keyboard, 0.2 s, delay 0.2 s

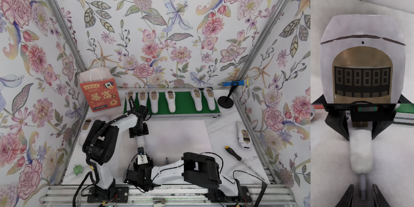R -77 851 326, -13 46 88, 99 -3 16, 29. L -106 852 464, -1 99 15, 97 -3 23, 66. Camera 875, -1 76 64, 100 1 0

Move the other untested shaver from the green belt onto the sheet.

R> d8 r21 w7 k1 L> a8 f1 s1 k1 e4 x31
